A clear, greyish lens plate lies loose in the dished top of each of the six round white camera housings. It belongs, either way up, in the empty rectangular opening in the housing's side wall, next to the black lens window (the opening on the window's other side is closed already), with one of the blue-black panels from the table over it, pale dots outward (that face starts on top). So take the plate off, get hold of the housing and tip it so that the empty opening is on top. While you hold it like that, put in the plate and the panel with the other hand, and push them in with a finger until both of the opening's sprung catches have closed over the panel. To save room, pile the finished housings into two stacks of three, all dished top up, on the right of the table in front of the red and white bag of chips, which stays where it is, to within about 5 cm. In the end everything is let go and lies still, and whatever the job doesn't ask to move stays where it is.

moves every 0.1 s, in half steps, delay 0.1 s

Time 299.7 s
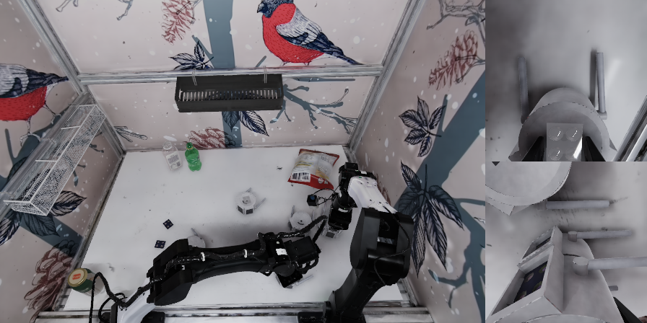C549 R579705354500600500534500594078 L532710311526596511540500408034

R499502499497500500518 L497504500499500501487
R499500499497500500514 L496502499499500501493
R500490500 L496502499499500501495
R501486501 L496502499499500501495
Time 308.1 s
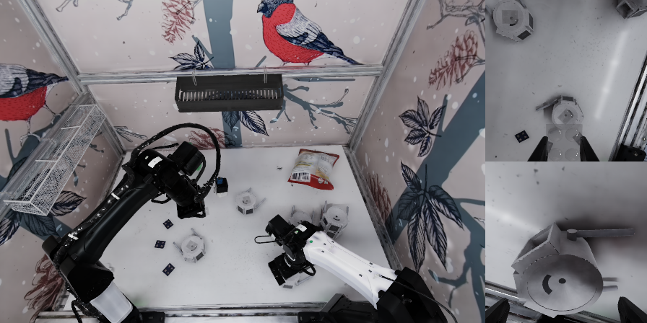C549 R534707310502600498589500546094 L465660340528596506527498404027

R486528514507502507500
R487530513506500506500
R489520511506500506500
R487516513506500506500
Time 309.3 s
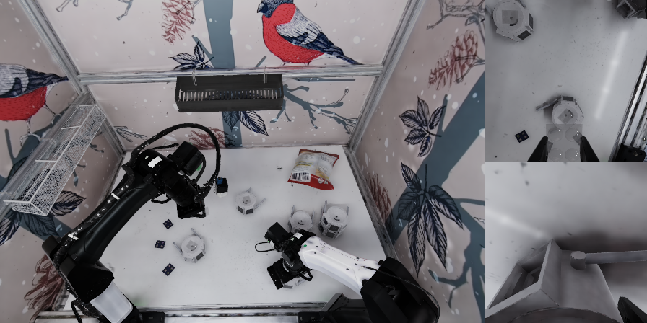C549 R533717311501600499589500546094 L465660340528596506527498404027

R493502507
R493500507
R494500506
R494500506
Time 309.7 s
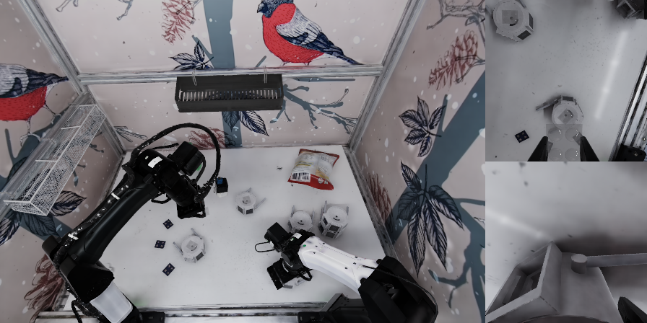C549 R533718311501600499589500546094 L465660340528596506527498404027

R496500504
R497500503
hold
hold
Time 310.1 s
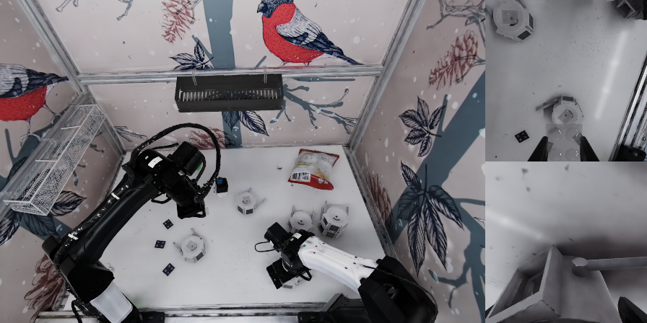C549 R532718312500600500589500546094 L465660340528596506527498404027

hold
hold
R500500500500502500471
R500500500500502500471
R500500500500500500484
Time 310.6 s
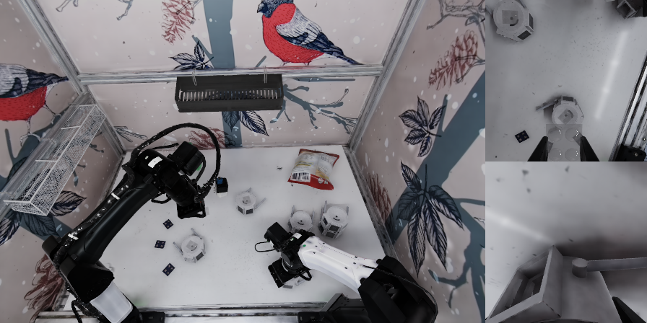C549 R532718312500600500589500546080 L465660340528596506527498404027

R500500500500500500489
R500500500500500500489
R500500500500500500489
R501480499
R503460497499500499490
R490442501500494514490
R473428513503490531490
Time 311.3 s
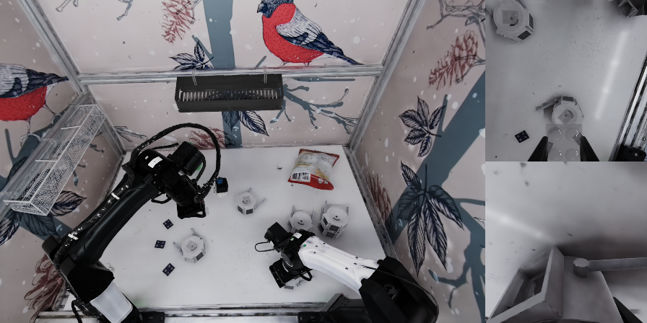C549 R533716311500600499589500546077 L465660340528596506527498404027

R455430523506484545490
R442438527506478551490
R430448529507474552490
R421450532509472557490
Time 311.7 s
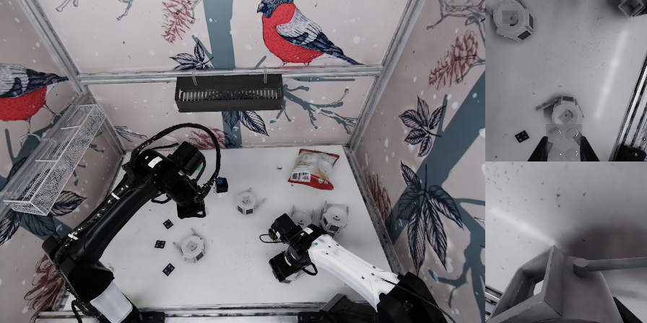C549 R528709313483599500586515549078 L465660340528596506527498404027

R415448540513474561490
R411446547516474564490
R407446549517474565490
R406446550517472565490
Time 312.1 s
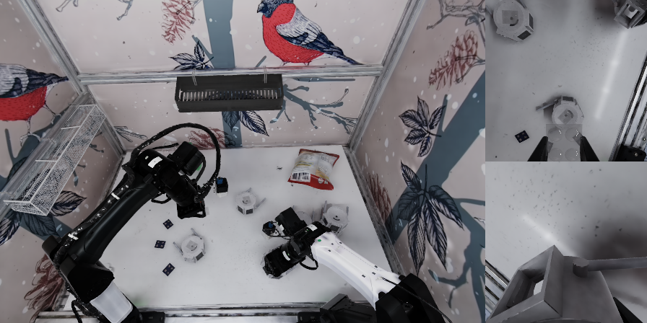C549 R519705316460592498575534556078 L465660340528596506527498404027

R406444550517472565490
R407442552519474566490
R406438553520474568490
R406434553522474569490
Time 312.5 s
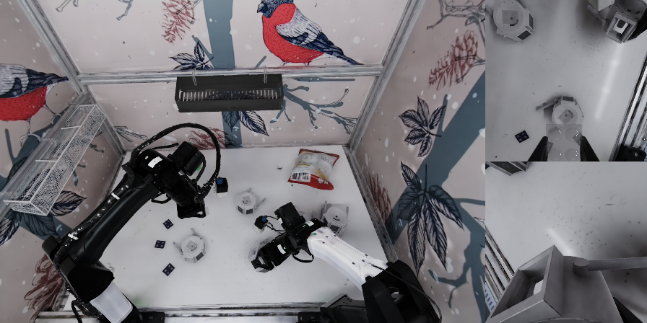C549 R510703320441581495561548562078 L465660340528596506527498404027

R407434552522474569490
R410430552523474571490
R411426553525476572490
R413424552525476572490
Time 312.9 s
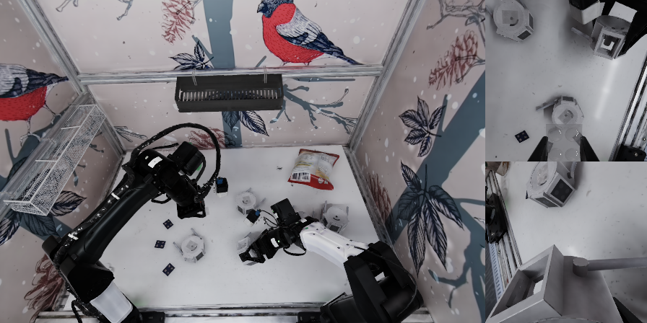C549 R497700326421561490539561569078 L465660340528596506527498404027

R414422550523476573490
R417422544522474572490
R421420543522474572490
R421414540525474572490
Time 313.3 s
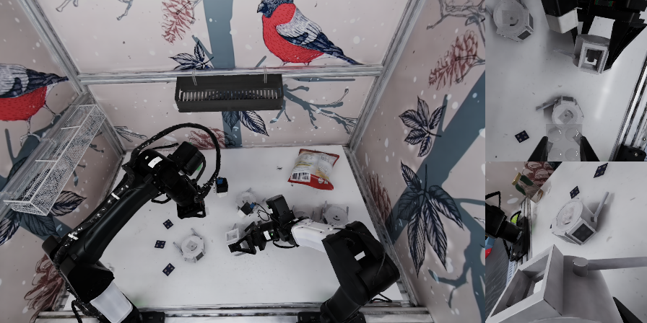C549 R487697332408538486517567573078 L465660340528596506527498404027

R427414535523474568490 L521510498
R437412527525476561490 L538520498501500499500
R449414523524478555490 L548526500
R465420516524482544490 L541526501
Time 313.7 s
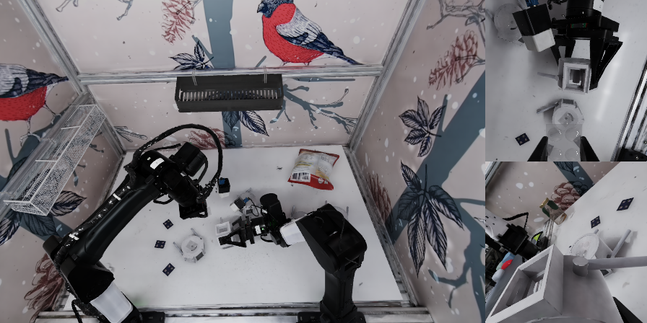C549 R477694337403514480495568573078 L468660339529596507526499404027

R480432509523486531490 L528528505
R492442500521490521490 L518530504
R494454500519494515490 L516530501
R494464500517494511490 L516524501
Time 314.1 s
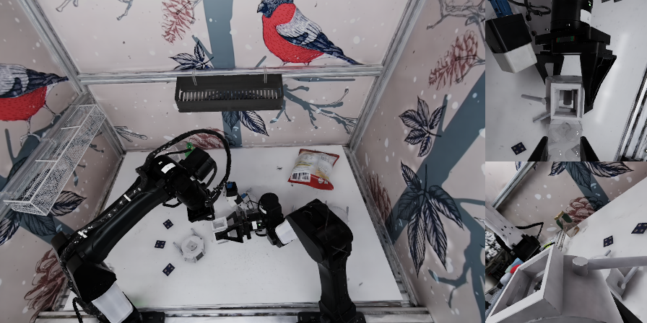C549 R474689339403503476484565575078 L471664340529596506526499404027

R496470501516496510490 L516518501
R496476501514496508490 L514518500
R496482501510498507490 L513520498
R497490500506500503490 L513518498
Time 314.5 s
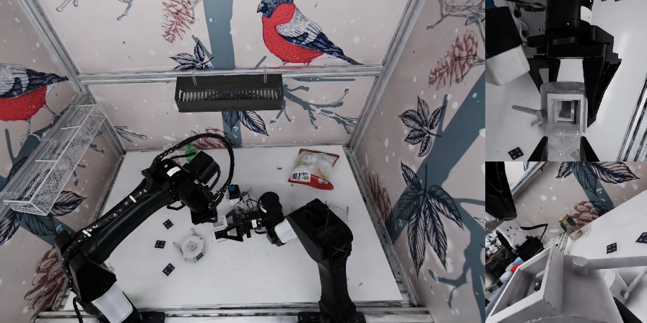C549 R474686339403501474480560578078 L473668339528596506527498404027

R499496501 L510510499
L507504499
L506500500
hold
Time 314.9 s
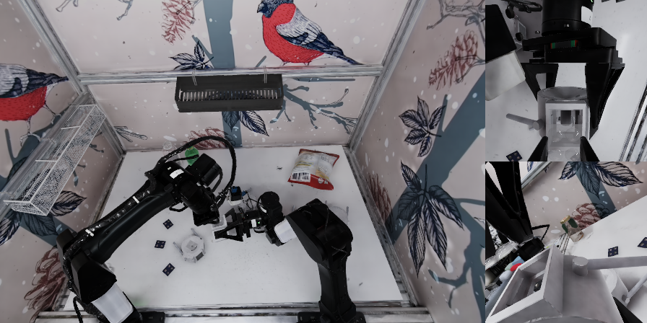C549 R473685338404500474478558579078 L474670340529596506527499404027

hold
hold
hold
hold
